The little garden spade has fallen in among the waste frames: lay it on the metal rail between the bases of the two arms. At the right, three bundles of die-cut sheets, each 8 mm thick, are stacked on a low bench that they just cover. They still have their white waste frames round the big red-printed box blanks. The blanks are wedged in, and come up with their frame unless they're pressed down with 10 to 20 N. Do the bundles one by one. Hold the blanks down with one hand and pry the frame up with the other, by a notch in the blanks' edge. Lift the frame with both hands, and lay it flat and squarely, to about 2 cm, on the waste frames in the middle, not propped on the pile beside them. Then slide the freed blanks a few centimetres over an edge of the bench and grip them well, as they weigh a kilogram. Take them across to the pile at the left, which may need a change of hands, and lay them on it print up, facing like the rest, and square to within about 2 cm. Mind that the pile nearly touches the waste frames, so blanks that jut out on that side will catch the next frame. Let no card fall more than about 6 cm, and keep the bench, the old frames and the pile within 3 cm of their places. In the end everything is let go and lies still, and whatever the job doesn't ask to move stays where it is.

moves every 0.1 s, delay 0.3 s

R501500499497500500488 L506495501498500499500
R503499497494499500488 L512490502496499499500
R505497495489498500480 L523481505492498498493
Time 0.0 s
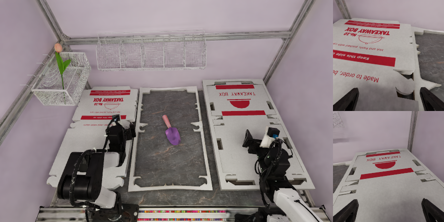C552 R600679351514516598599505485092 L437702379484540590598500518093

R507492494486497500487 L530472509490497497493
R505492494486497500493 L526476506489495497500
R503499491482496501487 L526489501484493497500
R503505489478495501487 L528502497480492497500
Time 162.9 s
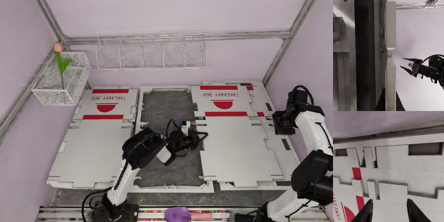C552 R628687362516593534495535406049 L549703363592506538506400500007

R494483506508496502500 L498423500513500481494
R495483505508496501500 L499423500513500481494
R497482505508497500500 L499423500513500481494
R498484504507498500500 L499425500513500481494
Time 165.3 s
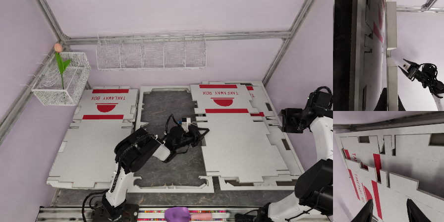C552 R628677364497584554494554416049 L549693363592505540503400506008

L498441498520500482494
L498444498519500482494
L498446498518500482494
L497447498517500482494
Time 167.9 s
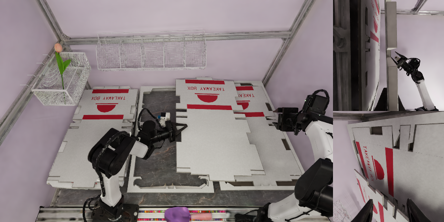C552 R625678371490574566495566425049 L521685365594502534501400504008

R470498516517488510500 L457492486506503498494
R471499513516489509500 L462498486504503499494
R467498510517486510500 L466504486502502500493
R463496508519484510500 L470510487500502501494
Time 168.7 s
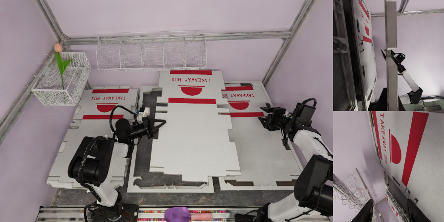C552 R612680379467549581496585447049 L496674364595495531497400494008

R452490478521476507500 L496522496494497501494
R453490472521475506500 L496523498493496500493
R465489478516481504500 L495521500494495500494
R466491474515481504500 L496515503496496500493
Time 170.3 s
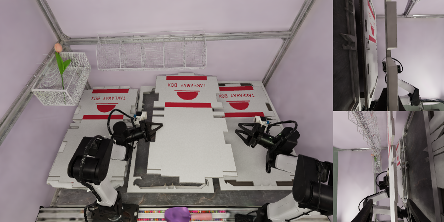C552 R578677355416501554499600496049 L492679362594498533498400499008

R489510485498494501500 L500496500
R489510486498494501500 L500495501
R489510486498494501500 L499496501
R491510489497495501500 L499495501
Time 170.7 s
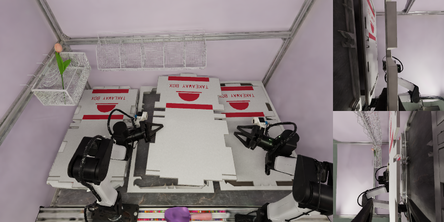C552 R576677352413500550500600500049 L493679361595498531498400499008

R493510491496496502500 L500496501
R494510493496497502500 L500496501
R494510493496497502500 L500496501
R495512494495497502500 L500496501
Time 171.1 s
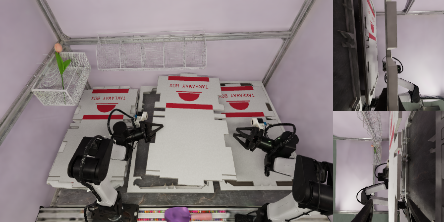C552 R574677350412500547501600502049 L493679361595498531499400499008

R495513494494497502500 L500496501
R496511496494498502500 L500496500
R497506497496499501500 L500496500
R499503499 L500496499
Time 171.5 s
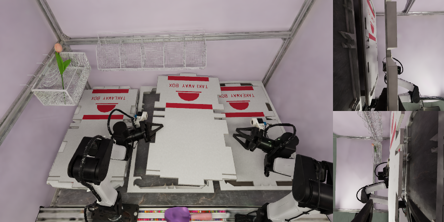C552 R574677349411499546500600503049 L493679362595498531498400499008

R500503500 L500497499
L500498500
hold
hold
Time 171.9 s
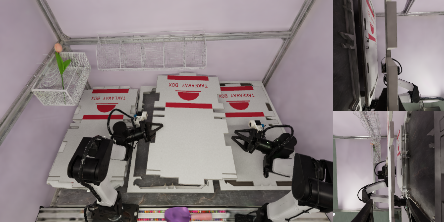C552 R573679348410500544499600499049 L493679362595498532498400498008

hold
hold
hold
R498499502
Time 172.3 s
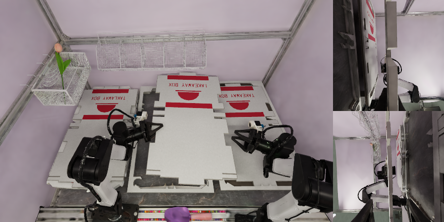C552 R573680348410500544499600497049 L493679362595498532498400498008

R496500505
R490502510501499500500
R486503516
R482502520
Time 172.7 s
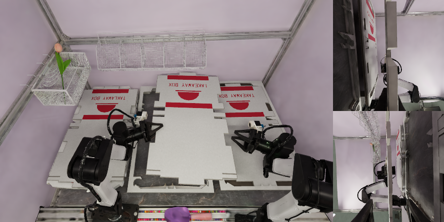C552 R572680348410500544499600498049 L493679362595498532498400498008

R480497523503502500500
R479495523504503501500
R480495523503504501500
R488495519502505501500
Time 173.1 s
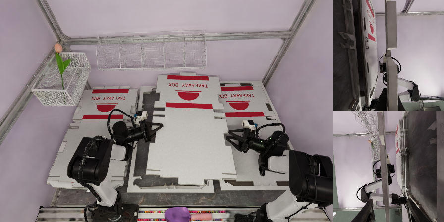C552 R567682350409501540499600496049 L493679362595498532498400498008

R490493518503505501500
R491494518502505501500
R489494517502504502500
R493495514502503502500
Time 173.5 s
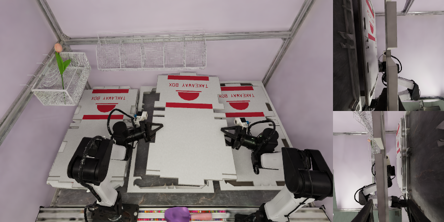C552 R559682353408500540499600497049 L493679361595498531498400498008

R495495514502503502500
R496494513502503501500
R496493512502503501500
R498494510502503501460
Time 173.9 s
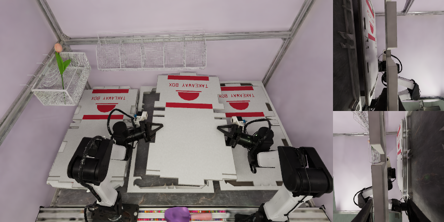C552 R555682355409499540498600498049 L493679361595498531498400498008

R501496509501503501460
R502496509501502501470
R502498508500502501491 L500497500
R501498508500502501494 L500497500
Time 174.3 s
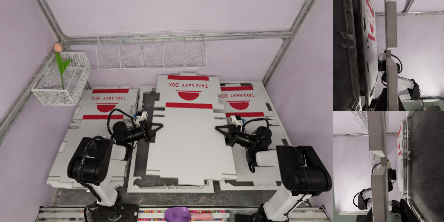C552 R554681357409499541498600498030 L493679361595498531498400498008

R502498507500502501494 L500497500
R502498506500502501494 L500497499
R502497505 L500497499501500499540
R502496504501502501494 L500498499501500499540
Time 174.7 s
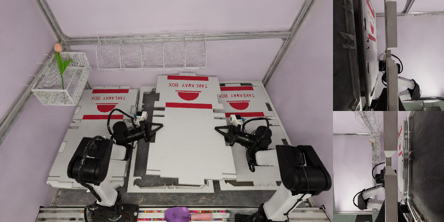C552 R554681357409498541498600500007 L492679362595498532499400498008

R501493503505502500494 L500503498499500500540
R501484501514502498494 L500514496494500501514
R501480501520502497494 L500516497494500501507
R501476501523502497494 L500519497493501501500
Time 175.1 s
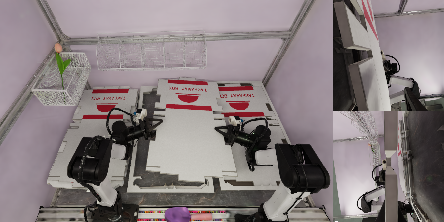C552 R554683358409500542495599488007 L493675363595494532497400491050

R501476501523502497494 L500519496493501501500
R501476500523502497494 L500520497492501501500
R501476500522502496494 L500520497491500501500
R501476500522502496494 L500520497491500501500
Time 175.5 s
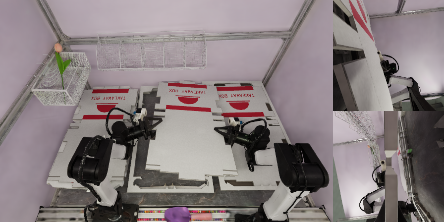C552 R554684359409500542494599485007 L492674363595493532497401489061

R501476500522502496494 L500521497491500502500
R501476500522502496494 L500521497491501502500
R501476500522502496494 L500520496491501502500
R501477500521502497494 L500519497491500502500
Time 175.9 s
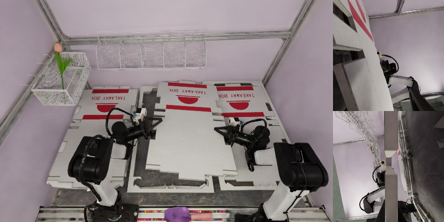C552 R554684359409500542493599485007 L492674363594493532496401488061

R501477500519501498494 L500516497492500501500
R501477500516501499494 L500514498493501501500
R501478500513501500494 L501512499493501501500
R501480500511501500493 L501510499494501501500
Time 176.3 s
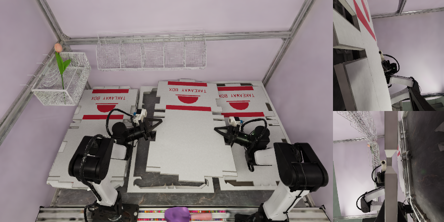C552 R554684359409500542496599491007 L492676362594494532497401490061

R501483499509500500493 L501508499495500501500
R500484498507499501493 L500508500495500501500
R499486496506498501493 L500507500496500501500
R498488495505497501493 L500505500497500500500
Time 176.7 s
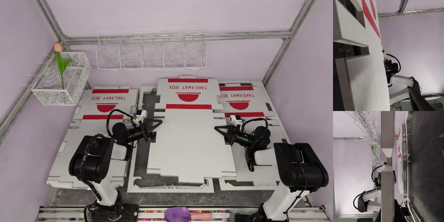C552 R554683359410498544497600498007 L492677362595494532497400491061

R498490495504497501493 L500503500
R498493496503497500493
R498495497503497500493
R499495498503498500493
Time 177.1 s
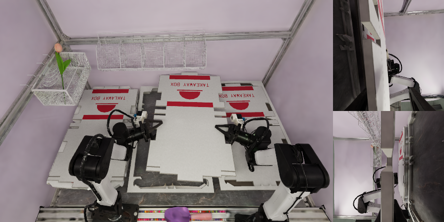C552 R555681360411497546497600501008 L492678362595496532498400494061

R500496500
R501496502503501500493
R501496502503501500493
R501496503503501500493
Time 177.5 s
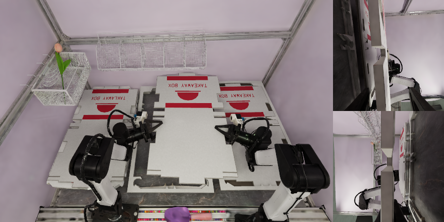C552 R554680358409496542496600501008 L492679362595496532498400495061

R501496503503501500493
R501497503503501500493
R500497502503501500493 L492499498500498501500
R500497502503501500493 L484500495499496501500
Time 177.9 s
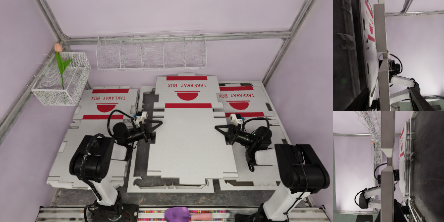C552 R554680358409496542496600501008 L492679362595496532497400496061

R501496503503501500493 L471499491498494501500
R501496503503501500493 L461495489499492502500
R501497502503501500493 L460493488500492502500
R500498501 L465485487500493506500
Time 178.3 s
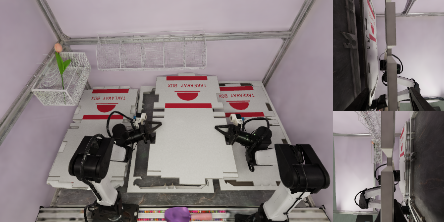C552 R554680358409496542496600501008 L490681361594498534498400499061

L469479487499494509500
L478481489499496509500
R499499499 L488478493497497511500
R498499499 L495478498494497513500
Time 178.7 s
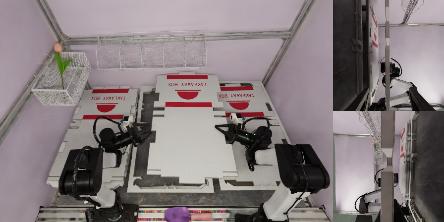C552 R554679359409496542496600502008 L477677358590500544501400498061

R498499499 L496470500495496515500
R491498499 L493468503499494519500
R483498498 L490477506499493522500
R470496497503500500493 L485495512500492524500
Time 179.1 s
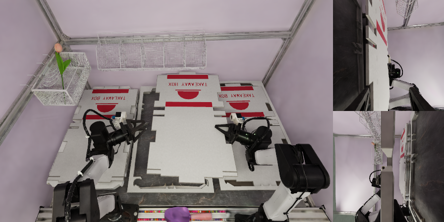C552 R554679359410496543496600502008 L473666356587508548511401495061

R461495496504500500493 L482507515502493526500
R455494498504500501493 L480517516503495526500
R455492500505500501493 L478518516504496527500
R467491503505501501493 L482510510505498522500
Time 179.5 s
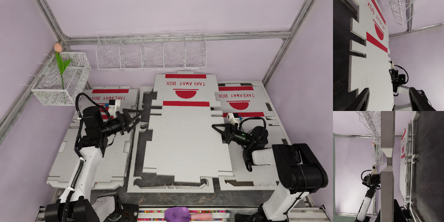C552 R550679359410495543496600503008 L470655360582519554528404491061

R468489507506502501493 L480505509507499522500
R466489510507502501493 L479504509507500522500
R469490511507503502493 L481503508506501520500
R465489509507502502493 L480503507506502521500
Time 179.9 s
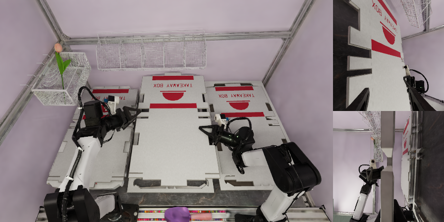C552 R534678357408494540495600503008 L465660366573537558551415490061

R462487506508500502493 L480504506505503522500
R466485504509499502493 L481502505504503520500
R462481503511499503493 L480503504504504521500
R460477502513498504493 L479505502503505522500
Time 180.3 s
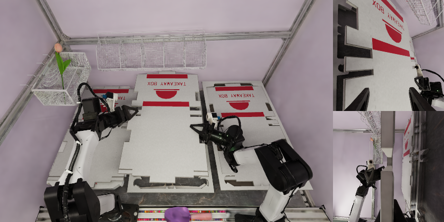C552 R524678360409494542495600503008 L460662369565547559566426486061

R464475502513499505493 L481504501503505520500
R462473501514498506493 L480503500502506521500
R460471500514498506493 L479503498501507522500
R465470500514498507493 L481501498501507519500
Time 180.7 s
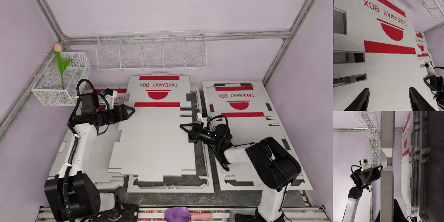C552 R512680361409496542496600501008 L455664372558556559578440481061

R462469499514498507493 L480501496500508519500
R460469498514498508493 L479501494499509520500
R463468498514498508493 L481500494499509518500
R461466497514498509493 L481499492498510519500
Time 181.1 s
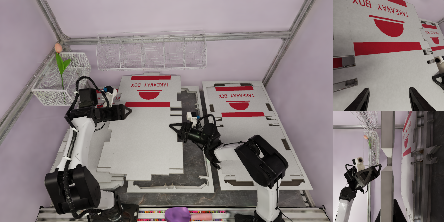C552 R501681363409496541496600502008 L451665374551564557586454475061

R459464496514498510493 L481500490497512519500
R464462497515498510493 L482499491497510517500
R461460496515498511493 L481501489496512517500
R460458496515498512493 L481503486495513518500
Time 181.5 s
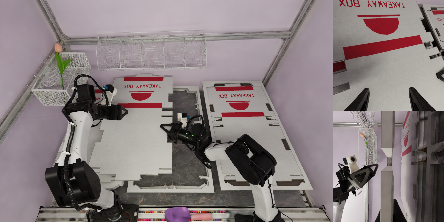C552 R488683363409497541497600501008 L445666374543573553590471467061

R464456496515498512493 L483502487495512515500
R462456495516498513493 L482506485494513516500
R461456494516497513493 L481509484493515516500
R468454495516497513493 L485507485494512513500
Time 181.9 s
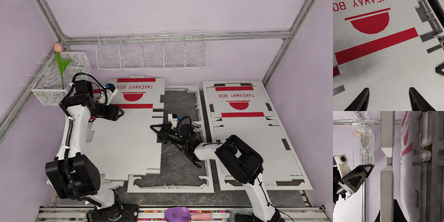C552 R478685364409497542497600501008 L441666374536580548590484459061

R472459494515497513493 L487506486495511511500
R477462492515497513493 L490504486496509509500
R479462494515497514493 L491502489496508508500
R483462493515497514493 L493500491497505505500
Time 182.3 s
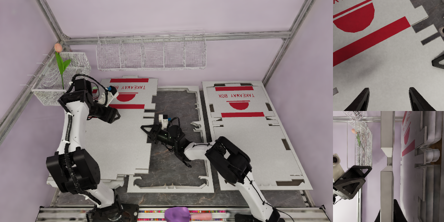C552 R465688365410497542497600501008 L435670373529587540585495448061

R486460493515497514493 L495498492497503503500
R488455492516496515493 L496496492498502502500
R489450492516496516493 L497496492
R490446491517496516493 L497495493
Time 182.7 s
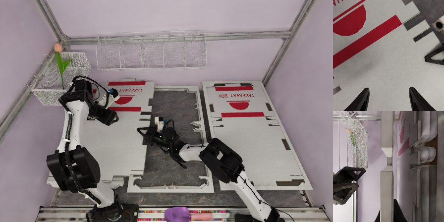C552 R460694366410498543498600500008 L434672371526589537582500443061

R491442490517495517493 L498495493
R490441489518495517493 L498496494
R489442489518495517493 L500498495
R489443488517495517493 L500499497
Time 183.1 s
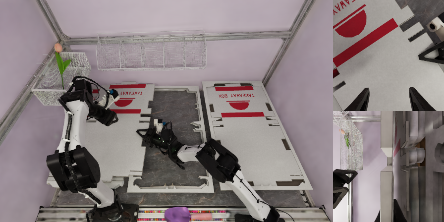C552 R459699367410500544500600499008 L433672371525590536581501442061

R490442487517495517493 L500499498
R492440487517494516493
R494438488518494517493
R494437489518494517493
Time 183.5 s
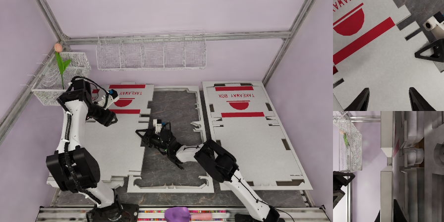C552 R457700367410500545500600499008 L433671369525591534581500441061

R494437489518494517493
R494437489518494517493
R496438489517495517493
R498443488516496516493
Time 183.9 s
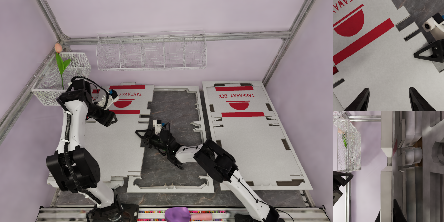C552 R457701367410500545500600499008 L433671369525591534581500441061

R500450488514497515493
R502454490513498514493
R505455494513499515493
R507455497512501515493
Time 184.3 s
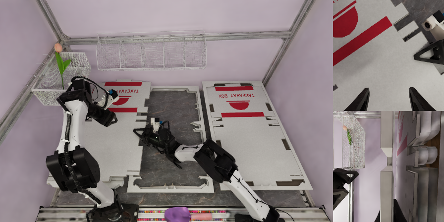C552 R454697366409497542497600503008 L433671369525591534581500441061

R508455499512502515493
R509455501512502515493
R509455501512502515493
R508455500512502515493
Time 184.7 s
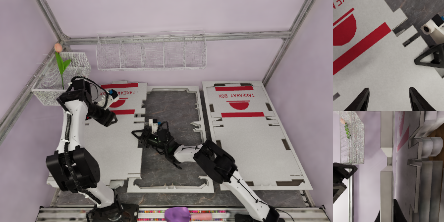C552 R453697364407497538498600503008 L433671369525591534581500441061

R507456499512502515493
R507456498512501515493
R507456497512501515493
R506456496512500515493
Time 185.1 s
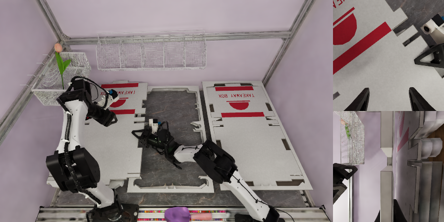C552 R453697364408497539498600503008 L433671369525591534581500441061

R505456494512499514493
R505456495512499514493
R505456494512499514493
R505457494512499514493
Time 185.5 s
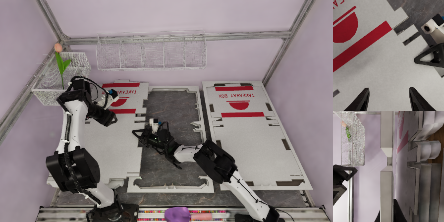C552 R453697365408496540498600503008 L433671369525590535581500441061

R505460494512499514493
R505463494512499514493
R505467494511499513493
R505468494511500513493
R505468495511500513493
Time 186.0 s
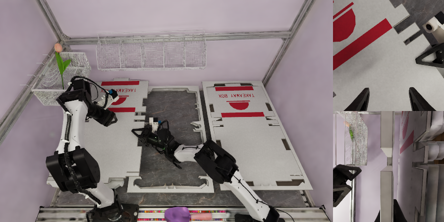C552 R453694365409495540496600504008 L433671369525590535581500441061

R505467495511500513493
R505466496511500513493
R504465496511500514493
R505465496511500514493
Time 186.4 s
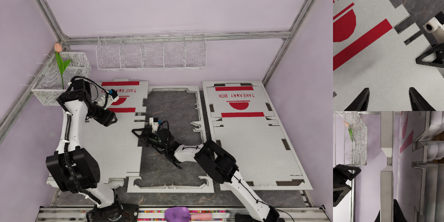C552 R454694365408495540497600504008 L433671369525590535581500441061

R504468496511500513493
R504471495511500512493
R504478495509499511493
R503486495508499509493
R503493494506499507493
R502500494505499506493
R501507494504499504493
R501511495503499503493
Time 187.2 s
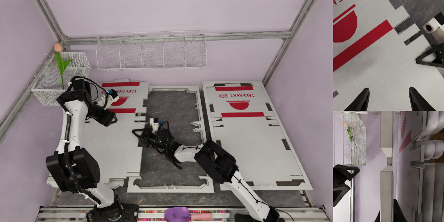C552 R454695364408496540497600503008 L433671369525590535581500441061

R500514495502499503493
R500516495502499503493
R499515495503499504493
R499518495502498503493
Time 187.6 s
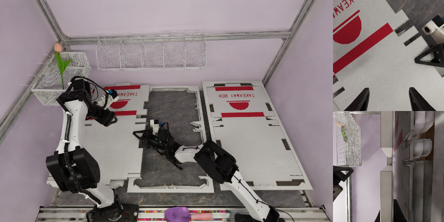C552 R454699364408501540501600500008 L433671369525590535581500441061

R499521494501498503493
R498524494501498502493
R498527494
R498529494500498501493
R498532494
R498535494499498500493
R498534494
R498534494499498500523
R498534493499498500523
R498536494498498499518
R498548494494498495500
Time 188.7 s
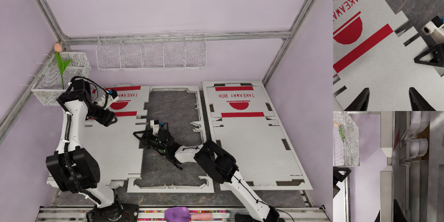C552 R454700364408502540502600500008 L433671369525590535581500441061

R497554495493498493500
R498557495492499492500
R498556495491499491500
R498551496492499491500
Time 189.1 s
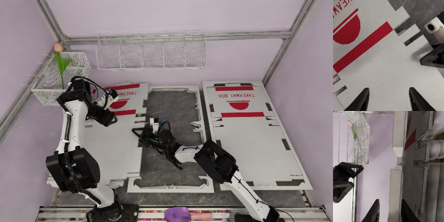C552 R454694364408492539494600506030 L433671369525590535581500441061

R499538496493499493500
R499523497496499495500
R499517497496500496500
R500517498496500496500
